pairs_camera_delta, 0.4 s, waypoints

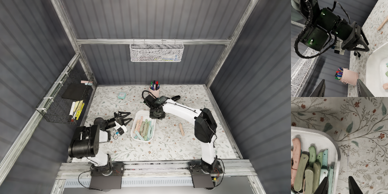R 80 146 876, 2 42 91, 100 5 -4, 28. L -104 129 778, 93 -31 18, 18 83 53, 46. Camera 880, 0 -64 -77

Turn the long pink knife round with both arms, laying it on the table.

R: position x=-65 y=-10 z=-4 rotation rx=+3.6 ry=+2.3 rz=+3.6 grip=-1 | L: position x=+0 y=+0 z=+3 rotation rx=-1.0 ry=-0.2 rz=-0.2 grip=-1
